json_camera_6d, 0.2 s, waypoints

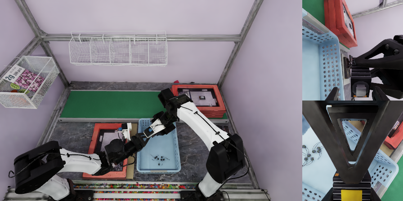R 24 147 782, -43 59 68, -59 -76 28, 36. L -15 173 770, 77 -41 50, 26 -50 -82, 45. Camera 873, 1 -63 -78
{"right": {"position": [0.024, 0.147, 0.782], "rotation": [-0.678, 0.282, -0.679, -0.593, -0.755, 0.278], "gripper": 0.036}, "left": {"position": [-0.015, 0.173, 0.770], "rotation": [-0.585, -0.762, 0.277, 0.265, -0.502, -0.823], "gripper": 0.045}}

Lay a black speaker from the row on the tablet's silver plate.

{"right": {"position": [0.024, 0.147, 0.782], "rotation": [-0.678, 0.282, -0.679, -0.593, -0.755, 0.278], "gripper": 0.025}, "left": {"position": [-0.011, 0.165, 0.768], "rotation": [-0.589, -0.759, 0.277, 0.248, -0.496, -0.832], "gripper": 0.046}}
